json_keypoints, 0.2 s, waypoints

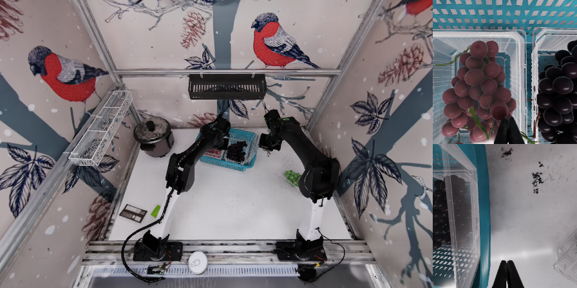R 439 -198 161, 26 8 -96, -26 -95 -15, 0. L 514 30 86, 41 -14 -90, -27 -96 3, 0. Camera -126 53 880, 64 0 -77, 0 -100 0
{"right": {"points": [407.8, -207.0, 277.0, 441.3, -188.2, 162.9, 436.0, -207.2, 160.0]}, "left": {"points": [464.7, 47.4, 194.4, 511.5, 20.8, 86.7, 517.0, 40.1, 86.1]}}

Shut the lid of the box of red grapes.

{"right": {"points": [412.7, -185.0, 278.3, 447.3, -166.1, 164.5, 442.1, -185.2, 161.5]}, "left": {"points": [463.3, 52.4, 209.1, 509.3, 25.9, 101.0, 514.7, 45.1, 100.4]}}
